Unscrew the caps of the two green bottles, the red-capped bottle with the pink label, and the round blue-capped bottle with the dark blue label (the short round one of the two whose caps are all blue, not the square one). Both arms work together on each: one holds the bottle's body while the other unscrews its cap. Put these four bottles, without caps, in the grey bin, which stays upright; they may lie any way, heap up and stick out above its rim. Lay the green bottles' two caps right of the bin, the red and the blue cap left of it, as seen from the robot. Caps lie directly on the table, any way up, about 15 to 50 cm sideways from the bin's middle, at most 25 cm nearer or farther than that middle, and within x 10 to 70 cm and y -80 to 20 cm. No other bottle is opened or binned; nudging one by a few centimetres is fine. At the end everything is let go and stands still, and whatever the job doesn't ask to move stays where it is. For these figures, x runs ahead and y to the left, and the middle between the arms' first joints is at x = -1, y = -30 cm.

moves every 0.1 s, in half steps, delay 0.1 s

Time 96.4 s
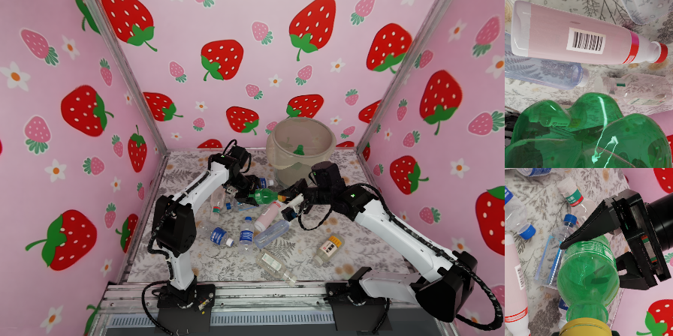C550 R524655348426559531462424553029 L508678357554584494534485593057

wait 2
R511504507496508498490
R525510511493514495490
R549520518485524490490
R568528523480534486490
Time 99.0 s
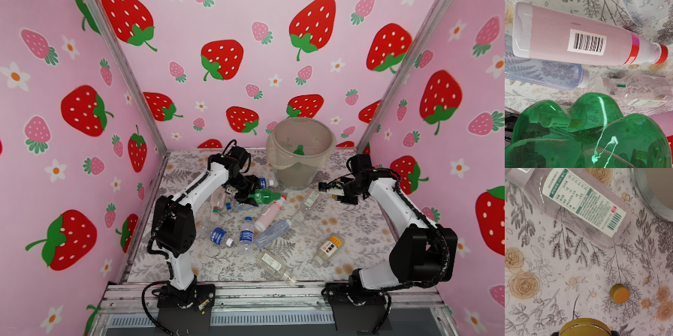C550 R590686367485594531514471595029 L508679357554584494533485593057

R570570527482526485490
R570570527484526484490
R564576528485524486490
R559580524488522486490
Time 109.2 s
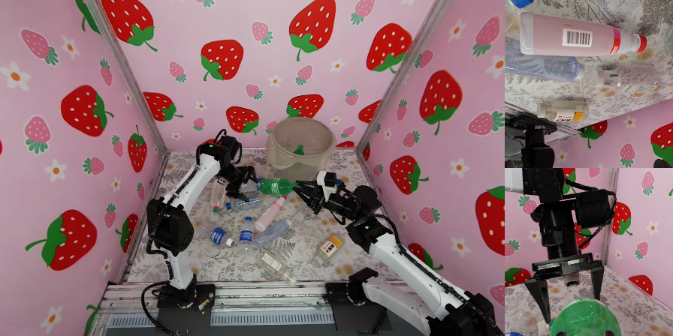C550 R535634348412494548548496588024 L501668360553585498540477589084

R527490531481512483490 L502504487518520508500
R521484541479512484490 L504508486519522510500
R522466554482514485490 L507512487521524509500
R520480548484512488490 L506508494518520508500
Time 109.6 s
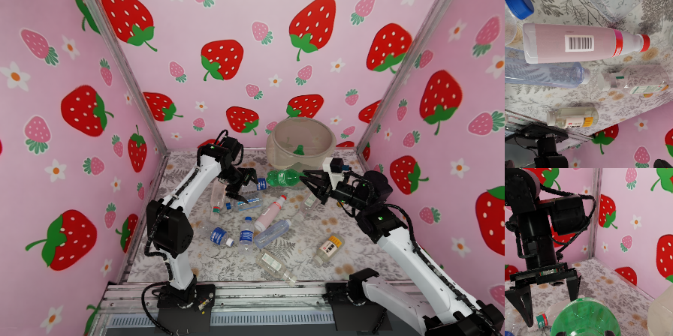C550 R539625353415501553553497585024 L501669358550587499548473584084

R518488552484512488490 L507510496520520507500
R515488558481512488490 L505508497523522508500
R514472570483514487490 L508510493524524510500
R512480558487512489490 L507506496521520509500
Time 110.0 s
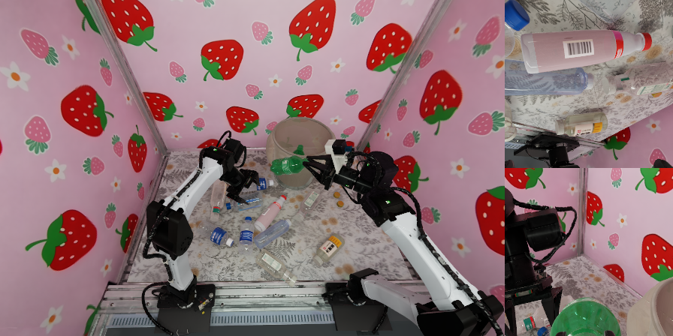C550 R541616362419507558558497582024 L502670357547588502556468576084

R513486559487514489490 L507506496523522508500
R513490568484514488490 L506508499525524507500
R515482579483516487490 L505508497526526509500
R516486585483518487490 L508508498531530510500
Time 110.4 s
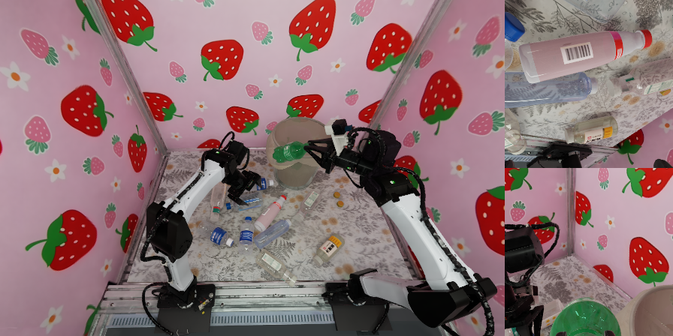C550 R542609369421511560560497580024 L503672357546589505563464569084

R516494585482518485490 L511508499534532511500
R515506592481520483490 L510510497536534512500
R517518599479522480490 L510508501537536513500
R516538601478522478490 L508506502540536514500
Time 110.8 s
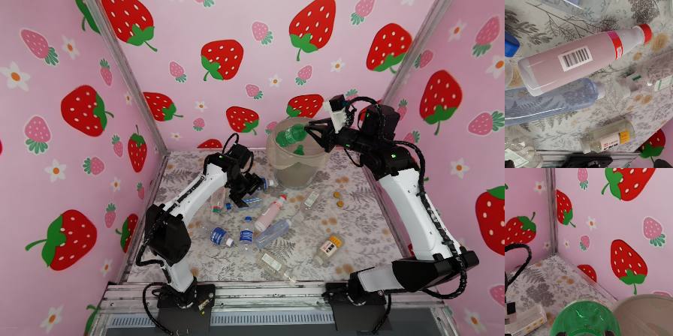C550 R543601382426517565565496575024 L505673356543590509573460555084

R519554602478524478490 L509504504540538514500
R518574598477524476490 L508506502540538514500
R516584594479526475490 L508504507540538514500
R515592588482524476490 L508504507540536514500
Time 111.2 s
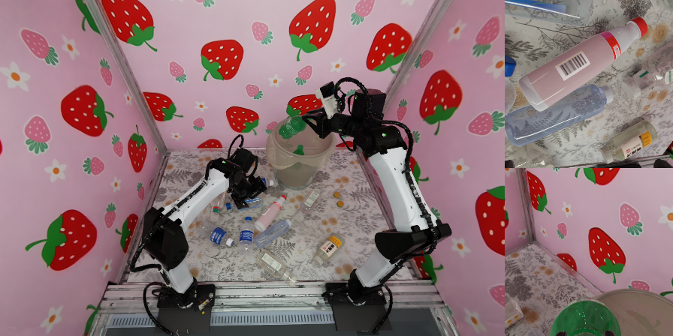C550 R544604396435527571572494569024 L506675355540590516583457536084

R515596583483524478490 L508502507542536513500
R510598579484520479490 L510502506542536513500
R504596576486518480490 L511500507543538515500
R500596569485514481490 L512498509543538515500
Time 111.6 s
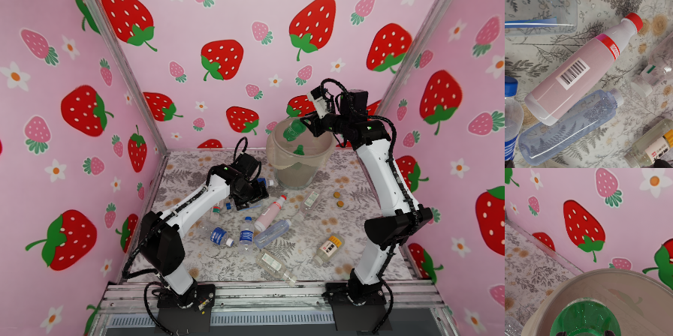C550 R546615407445539574578491562024 L507676354538589523589458516084

R498596565484512484490 L512500509543536515500
R498598561482508485490 L510500510543536515500
R498602557481506488490 L512500509543536515500
R495608551480504489490 L513498511543536515500
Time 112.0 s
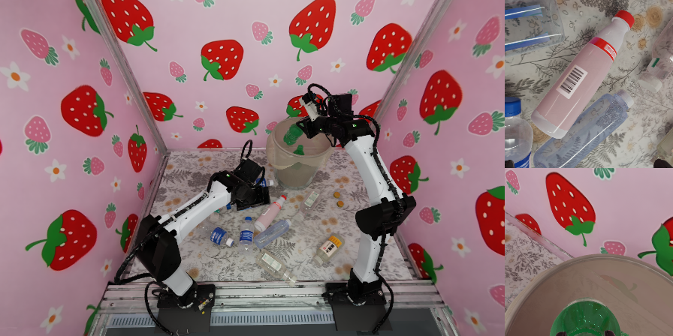C550 R546627416451547574580490559024 L508678353537588530593463494084

R494612547478504489490 L516498512543536515500
R492610543479504491490 L516496512545536514500
R493612541479502491490 L516496512545536514500
R493612536479502491490 L516496512545536514500
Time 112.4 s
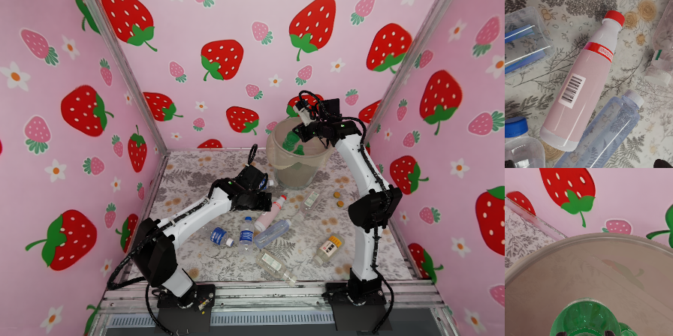C550 R545643422454557569580493559024 L510680352537585538592473471084

R493612536477502492490 L517494513545534514500
R493616532477502492490 L519494512545534514500
R495616528477502492490 L520492511545534514500
R497614523477502492490 L517488513537524509500
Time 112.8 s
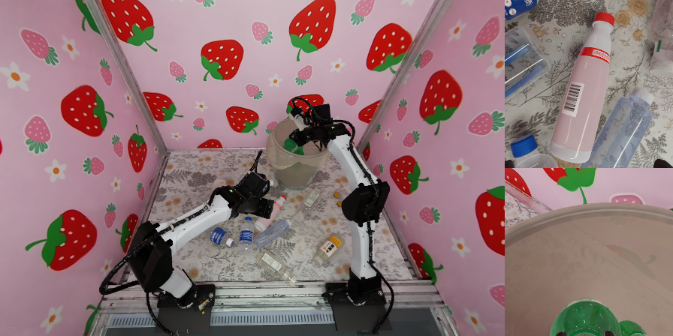C550 R544655426456563564580496560024 L511681351538582543588483455084

R497606520480502493490 L513484515528516505500
R498592517483502494490 L510482517520508503500
R500568512487502493490 L508484514516506500500
R500562509488502495490 L506486510513504499500
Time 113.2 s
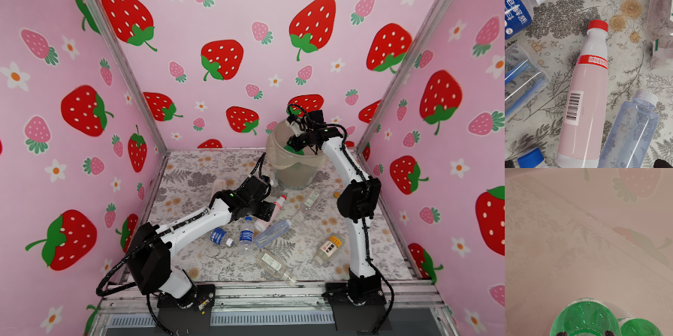C550 R543667428457569559580499560024 L512681352539579547584490447084

R500558509488502495490 L508486509513504499500
R500560509488502495490 L506490506509502500500
R500564509488502495490 L505494504506502499500
R501564506488502495490
